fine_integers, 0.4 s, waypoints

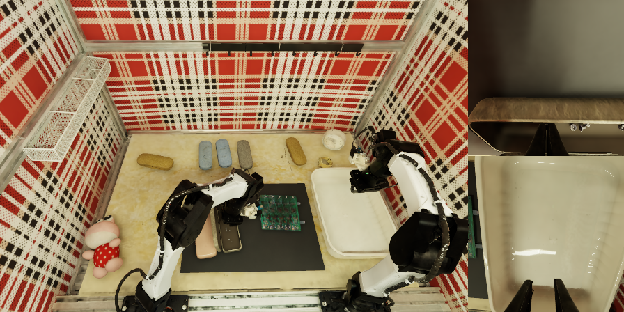R 314 -361 174, 16 2 -99, 9 -100 0, 20. L 277 89 21, -4 27 -96, -99 -14 1, 3. Camera -128 80 895, 64 -3 -77, -2 -100 1
31375,-36082,17436,-31193,-1433,-2484,1954,27660,8893,2113,-22198,19378,3161,349

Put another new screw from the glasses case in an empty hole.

31380,-36056,17435,-31171,-1449,-2513,1992,27971,7741,6232,-22432,19359,1484,0
